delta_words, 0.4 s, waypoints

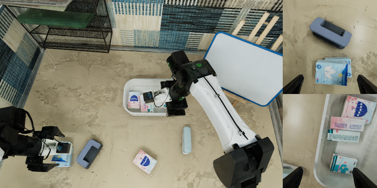R 92 654 263, -27 96 -1, -16 -3 99, 88. L -300 665 93, 37 93 4, -6 7 -100, 91. Camera 762, -1 91 42, 100 1 0

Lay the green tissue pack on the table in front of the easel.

R right 17 down 5 away 31 tipaway 2 cw 8 tipright 1 close 1 L right 0 tipaway 0 open 1
